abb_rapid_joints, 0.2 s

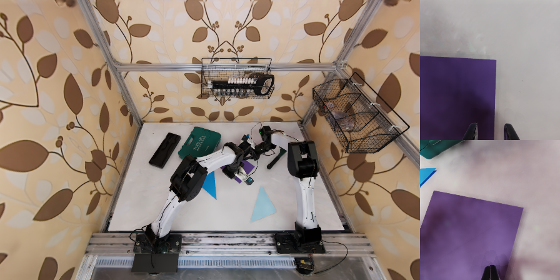R joints 7 138 102 -51 -46 -46, 442 -122 22, -5 72 -69, 81 -38 -46, 0. L joints -48 131 107 -58 0 86, 321 -43 46, 9 -8 -99, -72 68 -13, 22. Camera -120 70 883, 63 1 -78, 0 -100 -1
T_ROB_R: MoveAbsJ [7.4,137.7,102.3,-50.9,-46.0,-46.2], vmax, fine, tool0;
T_ROB_R: g_MoveTo 0.0;
T_ROB_L: MoveAbsJ [-47.5,130.7,106.5,-58.3,-0.2,85.9], vmax, fine, tool0;
T_ROB_L: g_MoveTo 22.0;

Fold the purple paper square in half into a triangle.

T_ROB_R: MoveAbsJ [8.9,134.2,98.0,-45.7,-44.0,-44.4], vmax, fine, tool0;
T_ROB_L: MoveAbsJ [-47.4,131.7,105.3,-56.0,0.0,86.5], vmax, fine, tool0;
